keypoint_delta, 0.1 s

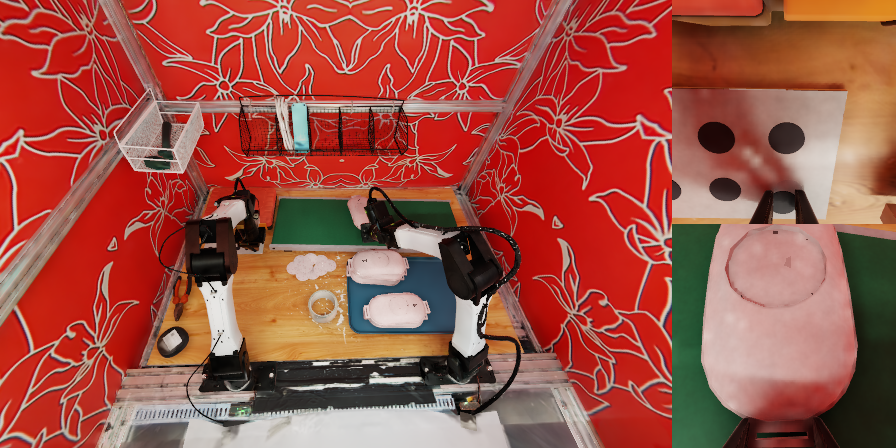R 143 792 613, -12 76 64, 98 -1 18, 37. L -281 840 563, 0 100 5, 100 0 4, 16. Camera 856, 2 78 63, 100 -2 0

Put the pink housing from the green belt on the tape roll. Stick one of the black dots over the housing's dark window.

R494434493511487516485488511 L504469498495499508505499508
